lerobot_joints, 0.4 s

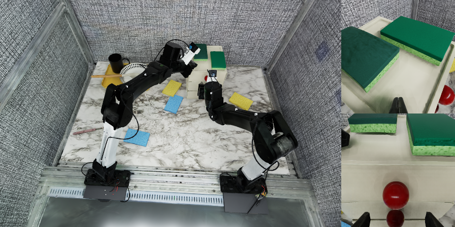R joints 29 93 49 24 27 9, 440 -147 182, 95 1 -31, 1 -100 1, 60. L joints -31 126 112 -12 20 11, 511 -76 238, 54 -73 -41, -81 -59 -3, 0. Camera -200 6 900, 54 3 -84, 5 -100 0
{"right_j1.pos": 29.2, "right_j2.pos": 93.3, "right_j3.pos": 48.7, "right_j4.pos": 24.0, "right_j5.pos": 27.0, "right_j6.pos": 9.4, "right_grip.pos": 65, "left_j1.pos": -31.3, "left_j2.pos": 125.8, "left_j3.pos": 111.6, "left_j4.pos": -11.6, "left_j5.pos": 20.1, "left_j6.pos": 10.8, "left_grip.pos": 0}

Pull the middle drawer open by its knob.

{"right_j1.pos": 31.6, "right_j2.pos": 99.3, "right_j3.pos": 39.2, "right_j4.pos": 38.6, "right_j5.pos": 30.0, "right_j6.pos": 10.8, "right_grip.pos": 64, "left_j1.pos": -31.3, "left_j2.pos": 126.2, "left_j3.pos": 111.5, "left_j4.pos": -13.7, "left_j5.pos": 20.6, "left_j6.pos": 10.7, "left_grip.pos": 0}
